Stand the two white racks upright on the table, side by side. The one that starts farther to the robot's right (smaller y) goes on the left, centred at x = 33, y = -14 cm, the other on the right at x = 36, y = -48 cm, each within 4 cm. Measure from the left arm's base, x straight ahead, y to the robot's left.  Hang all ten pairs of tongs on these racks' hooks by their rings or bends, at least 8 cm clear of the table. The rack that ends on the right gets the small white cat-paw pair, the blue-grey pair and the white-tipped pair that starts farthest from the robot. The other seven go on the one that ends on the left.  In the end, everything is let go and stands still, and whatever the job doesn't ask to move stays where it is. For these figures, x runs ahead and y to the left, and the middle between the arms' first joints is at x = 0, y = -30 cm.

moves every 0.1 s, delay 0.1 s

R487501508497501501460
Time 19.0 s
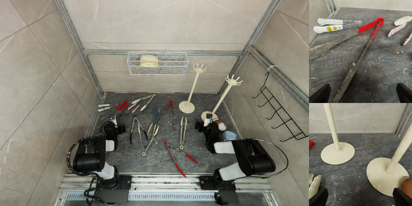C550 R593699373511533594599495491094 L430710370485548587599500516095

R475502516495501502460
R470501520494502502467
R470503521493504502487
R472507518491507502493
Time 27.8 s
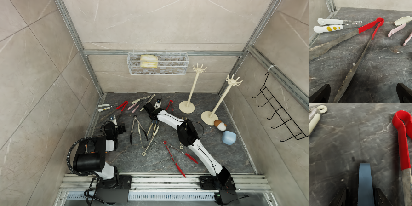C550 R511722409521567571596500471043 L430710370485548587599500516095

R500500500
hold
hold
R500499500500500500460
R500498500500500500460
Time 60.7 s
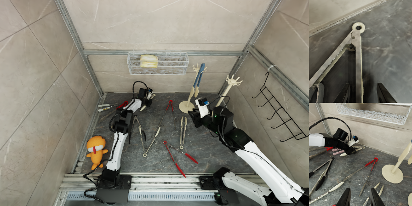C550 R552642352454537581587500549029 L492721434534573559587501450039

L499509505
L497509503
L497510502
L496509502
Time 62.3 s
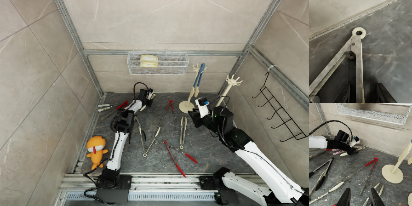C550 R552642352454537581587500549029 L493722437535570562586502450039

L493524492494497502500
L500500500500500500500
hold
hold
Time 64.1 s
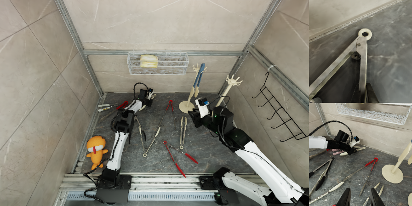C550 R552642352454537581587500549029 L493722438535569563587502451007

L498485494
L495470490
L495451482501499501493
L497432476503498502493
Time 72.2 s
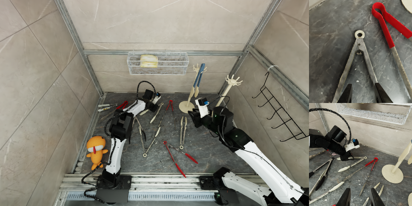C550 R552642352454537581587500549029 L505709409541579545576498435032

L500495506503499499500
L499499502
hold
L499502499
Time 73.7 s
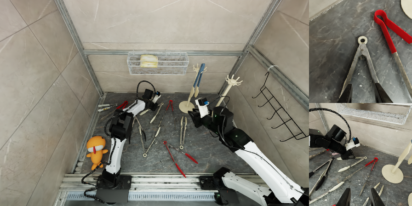C550 R552642352454537581587500549029 L505708411541577548576500435032

hold
L505510504500502500540
L509520508500504499540
L509521509500504499528
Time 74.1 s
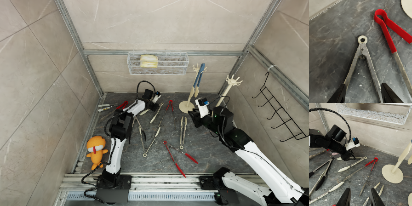C550 R552642352454537581587500549029 L505709411541578548576500435061

L511520511501504499508
L512511513503503498500
L514504516505503497500
L513501516505503497500
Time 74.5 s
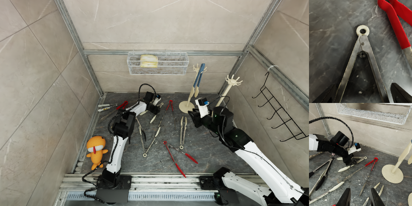C550 R552642352454537581587500549029 L506718412540580544576498435078

L513502513504503498500
L512502511504503498500
L512502510504503498500
L512502510504503498500
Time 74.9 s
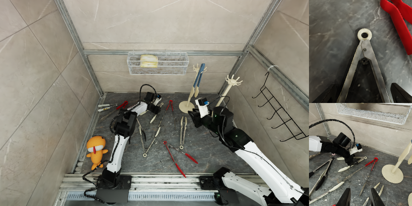C550 R552642352454537581587500549029 L507721414540580545576498435078

L511502511504503498500
L511501510504503498500
L510498508504502498500
L509498506503502498500
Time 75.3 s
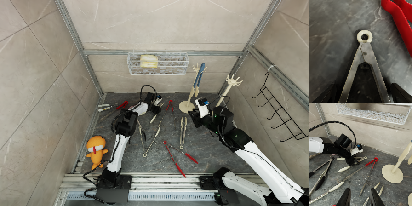C550 R552642352454537581587500549029 L508723416541579546576499435078

L508498505502502498500
L507498506502502498500
L507498506502502498500
L507498505502502498500
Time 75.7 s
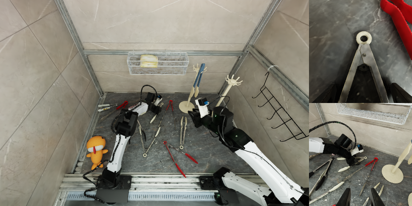C550 R552642352454537581587500549029 L509723416541579546575499434078

L506498504502502499500
L504498502
L503498501
L502499501
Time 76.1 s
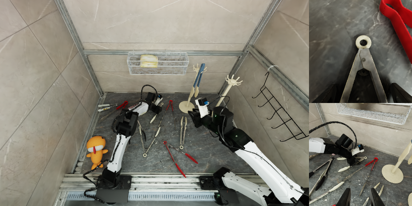C550 R552642352454537581587500549029 L510723417542578546575499434078

hold
hold
L500499500500500500460
L500499500500500500460
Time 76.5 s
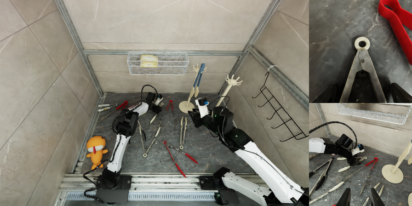C550 R552642352454537581587500549029 L510722417543577547574499433069

L500500500500500500460
L499502498499500500460
L499501499499500500466
L499501499499500500466
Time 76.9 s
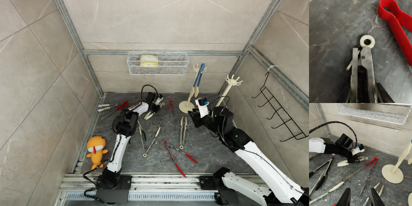C550 R552642352454537581587500549029 L511722418543577547574499433035

L499501499499500500466
L499501499
L499501499
L499501499
L499501499
L499501499
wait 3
L497486496
L494472493
L493451489501499499490
L493431486504499498490
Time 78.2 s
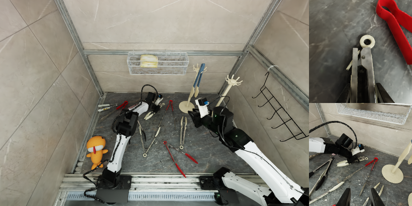C550 R552642352454537581587500549029 L510722416543578545574498432035

L502412487510498494490
L504422495512498494490
L511421496514498492490
L520425493514498491490
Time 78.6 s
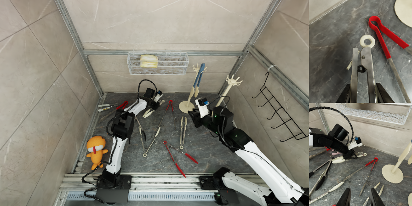C550 R552642352454537581587500549029 L509704413545576548574499433035

L527422489514497489490
L522432494514497491490
L523424495516496489490
L523420496518495489490
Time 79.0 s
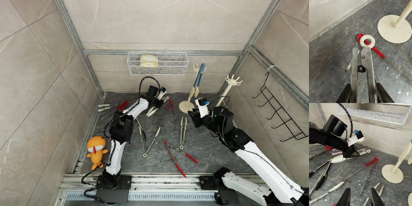C550 R552642352454537581587500549029 L518691408550570552573498432035

L527413493519495487490
L519425496517495489490
L523419494518496487490
L524413493520495486490
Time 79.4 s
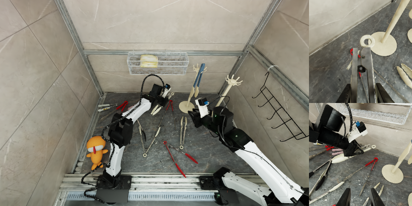C550 R552642352454537581587500549029 L526678404554562557573499432035

L517423497518495488490
L519411496521494485490
L512420499519495487490
L517409496521495484490
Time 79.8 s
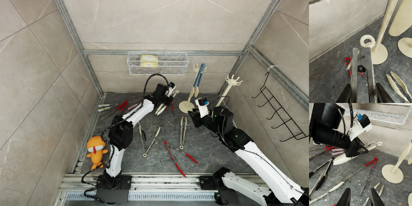C550 R552642352454537581587500549029 L534669401556555561574500433035

L511419498518495486490
L505428500516495487490
L510419495518495485490
L507426496517495487490
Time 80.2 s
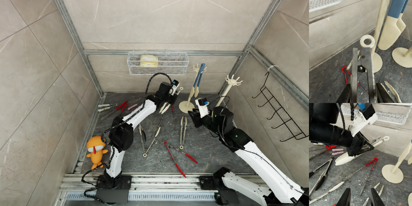C550 R552642352454537581587500549029 L539661399559548565574500433035

L514412493521495484490
L511419494519496485490
L504426497517496486490
L506419495518495484490
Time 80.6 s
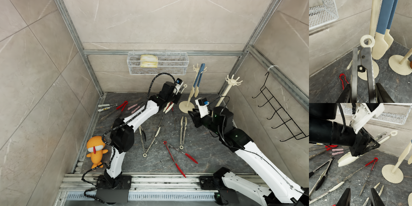C550 R552642352454537581587500549029 L545654397561541568574501433035

L502425496517495485490
L507419497519495483490
L514419495520496482490
L509427496518496483490
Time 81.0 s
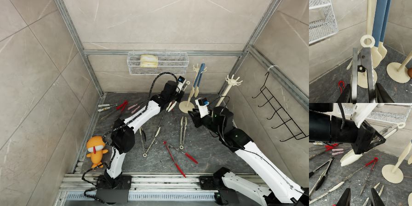C550 R552642352454537581587500549029 L548646397561533572575502434035

L510437503517496483490
L509452510515495485490
L508459512513495487490
L506466513511495489490
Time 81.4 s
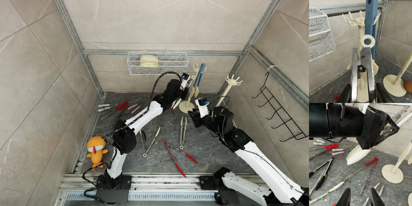C550 R552642352454537581587500549029 L554636396564521574575502434035

L503470511509496490490
L503470509509496491490
L502469508509497491490
L501469508508497491490
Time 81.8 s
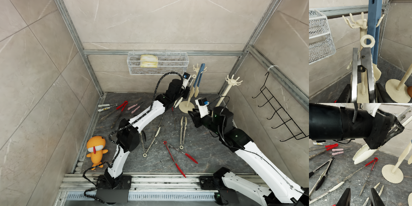C550 R552642352454537581587500549029 L556638400563519575576502436035

L501470508508497491490
L501470508508497491490
L499471506507497492490
L498471504507497492490
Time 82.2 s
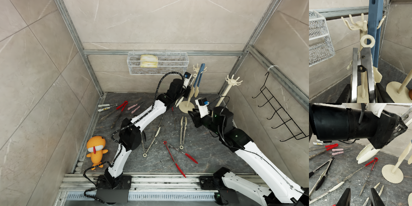C550 R552642352454537581587500549029 L558638402563517576576502436035

L496470502507497492490
L495470501507497492490
L495470502507497492490
L495470502507497492490
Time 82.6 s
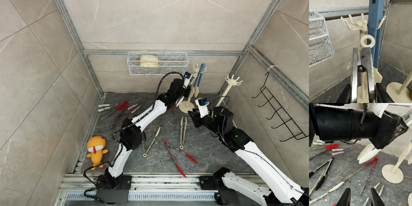C550 R552642352454537581587500549029 L558638402563517576577502436035

L496472501507497493490
L496475500506498494490
L497479499504499495490
L498484498503500497490
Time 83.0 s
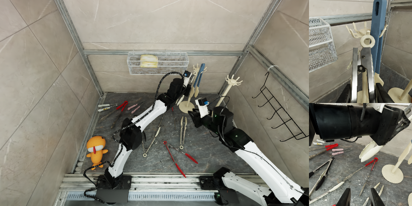C550 R552642352454537581587500549029 L558634403562512578578501438035

L498488498
L498490497
L498492498
L498494497
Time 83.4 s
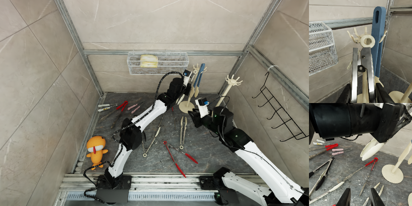C550 R552642352454537581587500549029 L558632403562509578578501438035

L498494498
L499495497
L499497498
hold
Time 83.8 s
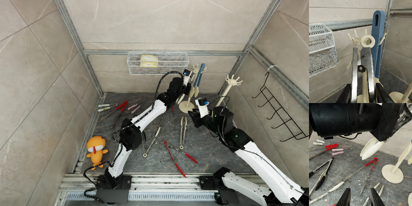C550 R552642352454537581587500549029 L558631403562508578578500438035

hold
L501503500
L500504500
L500504500
L500504500
L501504500
L500504500
L500503501
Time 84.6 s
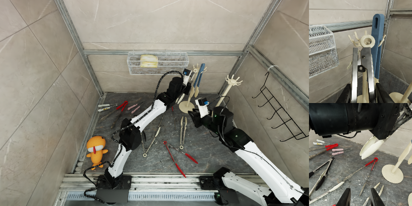C550 R552642352454537581587500549029 L557630403562508578578500438035

L500503501
L501502500
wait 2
L503501501
L506500501
L508499502
L510501503
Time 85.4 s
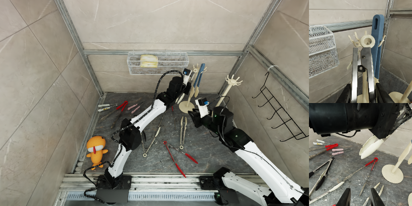C550 R552642352454537581587500549029 L557628402562508578578500438035

L512512505
L513525508496500503490
L512534509495500504490
L511534509495500505490
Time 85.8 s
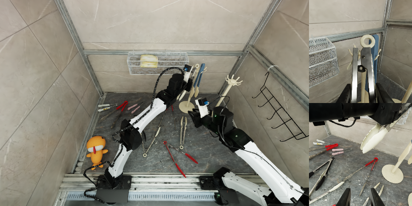C550 R552642352454537581587500549029 L558622402563503578578500437035

L510530508496500504490
L509528507496500503490
L509526507497500503490
L508523506497500503490
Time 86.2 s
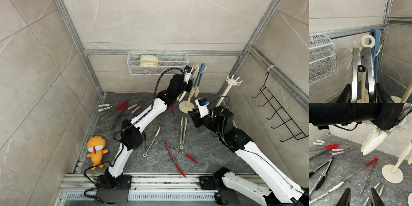C550 R552642352454537581587500549029 L559625402562506578578500437035

L505514503
L502504501
L499495499
L499495499
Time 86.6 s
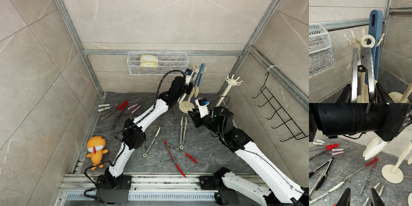C550 R552642352454537581587500549029 L560631404562510578578501437035

L499497499
L499496499
L499497500
L499497500
L499497499
L499498500
hold
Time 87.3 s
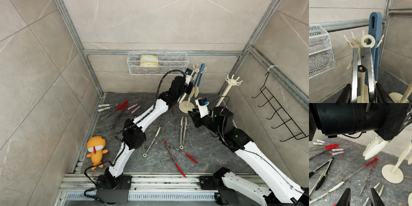C550 R552642352454537581587500549029 L560630404562509578578501437035

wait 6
L496498502500499499490
L492498504
L493498504
L495499502
L496500503
L497501503
L497502503
L498504504
L498505504
L499506505
L499508505
L499510506
L499513507
L499514507
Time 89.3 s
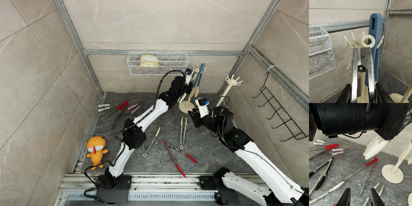C550 R552642352454537581587500549029 L560630404562508578578501437035

L500515507
L500514507
L500513506
L500513506
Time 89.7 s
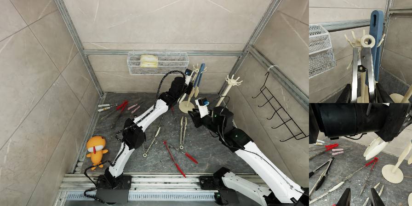C550 R552642352454537581587500549029 L560631404562508578578500438035

L500513506
L500512506
L500512506
L500512506
L500512505
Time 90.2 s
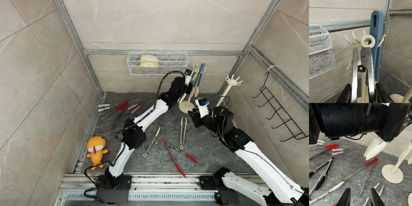C550 R552642352454537581587500549029 L560631405562507578578500438035

L501512504
L502509502
L502505501
L501503501
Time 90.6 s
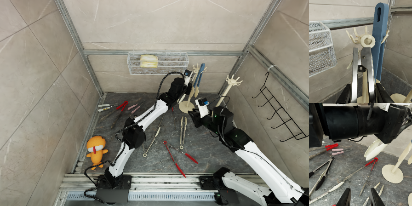C550 R552642352454537581587500549029 L560634406562508578579500438035

hold
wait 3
L502500499501500500490
L504502498502500499490
L504503499504500498490
